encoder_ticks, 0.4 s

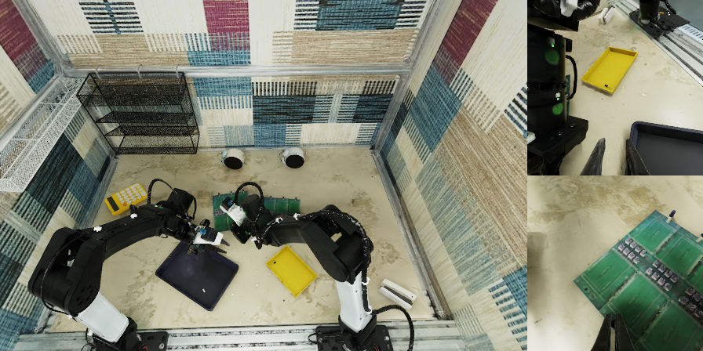R joints 41 113 58 12 -10 -9, 353 35 32, 43 60 -67, 81 -59 -1, 4. L joints -23 95 55 -34 59 86, 235 54 111, -20 -85 -49, -92 33 -20, 19. Camera -127 -61 884, 63 -1 -77, -3 -100 -1
2519,3331,2713,2179,1937,1946,4,1790,3127,2669,1663,2720,3024,19

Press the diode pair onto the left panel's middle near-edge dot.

2518,3341,2716,2172,1937,1945,0,1790,3127,2670,1664,2725,3024,18
